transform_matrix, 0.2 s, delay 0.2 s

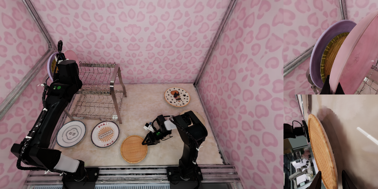R 173 -76 23, -34 82 -46, 15 -44 -89, 32. L 406 376 447, 66 73 -19, 67 -68 -29, 7. Camera -122 -60 890, 64 0 -77, -1 -100 -1
right matrix: 0.929 0.145 -0.341 0.173 0.369 -0.438 0.820 -0.076 -0.030 -0.887 -0.460 0.023; gripper: 0.032
left matrix: 0.344 0.672 0.656 0.406 -0.065 -0.680 0.730 0.376 0.937 -0.293 -0.190 0.447; gripper: 0.007

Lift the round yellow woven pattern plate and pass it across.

right matrix: 0.929 0.158 -0.334 0.171 0.370 -0.435 0.821 -0.075 -0.016 -0.886 -0.463 0.024
left matrix: 0.342 0.676 0.653 0.403 -0.013 -0.691 0.722 0.380 0.940 -0.256 -0.227 0.432; gripper: 0.000
